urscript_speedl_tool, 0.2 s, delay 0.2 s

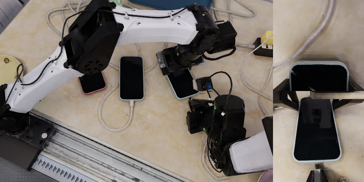R 161 686 306, -25 58 77, 96 2 29, 9. L 115 685 440, -14 94 31, 94 3 33, 75. Camera 702, 0 89 45, 100 0 0

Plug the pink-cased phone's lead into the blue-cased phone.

speedl(in_tool([0.007, -0.002, 0.007, 0.00, 0.00, 0.00]), a=5) # right
rq_move(255) # right
speedl(in_tool([0.000, 0.000, 0.000, 0.00, 0.00, 0.00]), a=5) # left
rq_move(77) # left
